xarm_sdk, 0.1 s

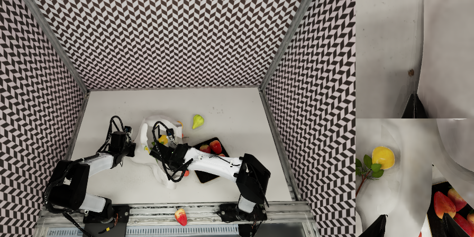R 249 -19 138, 60 -6 -80, 18 -96 21, 71. L 331 233 29, 61 -12 -78, -20 -98 0, 2. Camera -111 -29 978, 54 1 -84, -1 -100 -2
right.set_servo_cartesian([249.4, -19.3, 137.6, 165.6, -34.5, 18.9])
right.set_gripper_position(656)
left.set_servo_cartesian([330.7, 232.5, 29.1, 179.8, -38.3, -11.3])
left.set_gripper_position(18)

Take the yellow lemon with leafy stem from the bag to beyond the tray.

right.set_servo_cartesian([283.1, 32.6, 134.4, 170.6, -32.4, 6.0])
right.set_gripper_position(659)
left.set_servo_cartesian([330.6, 232.8, 29.1, 179.9, -38.3, -11.2])
left.set_gripper_position(0)
